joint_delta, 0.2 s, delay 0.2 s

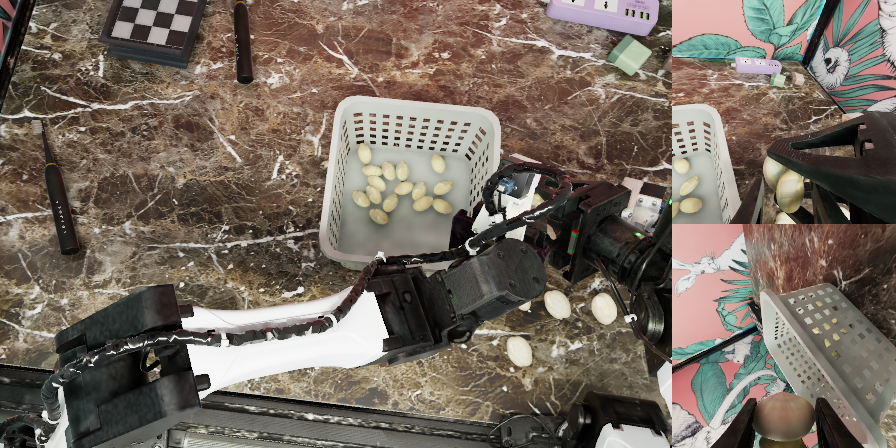R joints -9 47 28 -21 -40 81, 264 -236 171, 69 54 -48, -56 -2 -83, 40. L joints -72 117 83 9 -32 -30, 249 -220 182, 72 -59 -36, -52 -81 28, 32. Camera -10 -7 883, 33 0 -94, -1 -100 -1

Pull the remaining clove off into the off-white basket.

R500500500500500500460 L500501502506499502501
